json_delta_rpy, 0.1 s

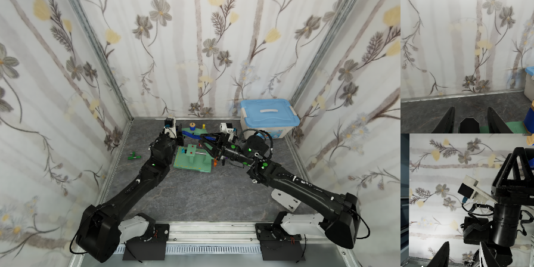R 243 48 409, 37 92 13, 5 12 -99, 34. L 383 169 327, 99 -16 -1, -16 -99 1, 37. Camera -126 60 897, 63 0 -78, 0 -100 0

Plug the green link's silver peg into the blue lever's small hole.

{}
